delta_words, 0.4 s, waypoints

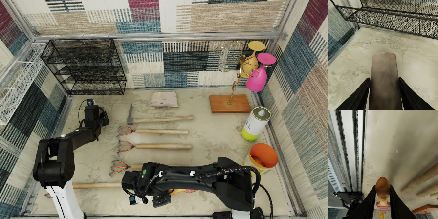R -48 825 195, 13 99 6, -27 -2 96, 28. L -401 844 599, -26 60 76, 95 0 32, 59. Camera 906, -4 80 60, 100 5 0

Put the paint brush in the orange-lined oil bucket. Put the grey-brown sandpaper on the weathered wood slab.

R right 92 up 88 away 60 tipaway 15 cw 21 tipleft 17 close 28 L right 156 up 61 away 18 tipnear 2 cw 24 tipright 2 close 4
